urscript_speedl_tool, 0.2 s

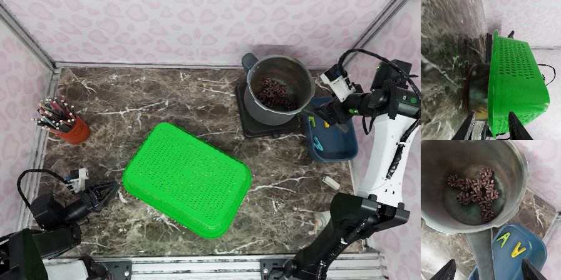R 383 683 339, -27 86 43, 78 -8 63, 76. L -262 831 110, 78 9 62, 8 -100 4, 40. Camera 920, 5 95 31, 100 -5 0

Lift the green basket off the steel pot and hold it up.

speedl(in_tool([0.000, 0.000, 0.000, 0.00, 0.00, 0.00]), a=5) # right
rq_move(51) # right
speedl(in_tool([-0.001, -0.001, 0.001, -0.01, -0.01, -0.01]), a=5) # left
rq_move(147) # left
